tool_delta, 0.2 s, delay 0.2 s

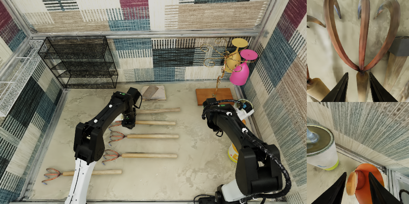R 358 732 386, 83 54 10, 31 -31 -90, 51. L -173 869 510, -5 100 7, 0 -7 100, 45. Camera 906, -4 80 60, 100 5 0

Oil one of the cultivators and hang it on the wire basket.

R501491515501500499499 L499506503496499499499
